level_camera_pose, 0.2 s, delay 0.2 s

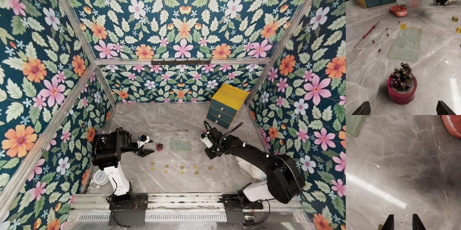R 223 837 365, -10 97 21, 86 -2 51, 20. L -146 851 420, 92 35 20, 21 -1 -98, 71. Camera 906, -1 78 63, 100 1 0
R556709341490597521586498551020 L463713355592535520521499402071

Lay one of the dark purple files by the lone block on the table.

R549710354480597515557499582019 L464713355592535520521499402070
